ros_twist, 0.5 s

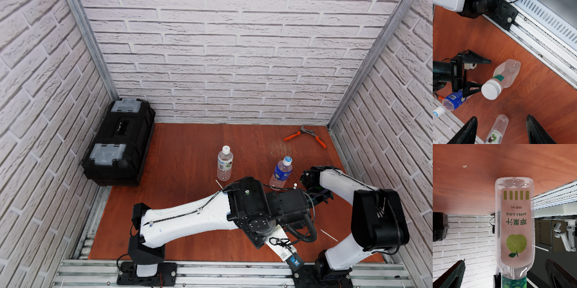R 167 -156 119, -35 79 -50, -91 -41 -1, 91. L 72 -68 287, 16 -32 -94, -54 76 -35, 57. Camera -128 84 897, 63 -1 -78, 1 -100 2

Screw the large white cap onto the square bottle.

right_twist: {linear: {x: 0.006, y: -0.012, z: 0.004}, angular: {x: 0.00, y: 0.01, z: 0.00}}
right_gripper: {position: 0.092}
left_twist: {linear: {x: 0.000, y: 0.000, z: 0.000}, angular: {x: 0.00, y: 0.00, z: 0.00}}
left_gripper: {position: 0.057}
